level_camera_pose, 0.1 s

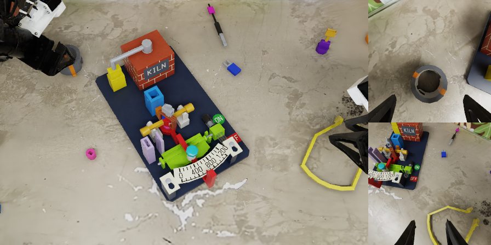R 270 526 256, -49 68 54, 75 1 66, 42. L -265 635 500, 34 82 47, 83 -2 -56, 87. Camera 709, 2 89 46, 100 -2 0
R567631314451568554575501566042 L434659375534582547583498444087

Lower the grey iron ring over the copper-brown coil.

L435660376532582547583500444088
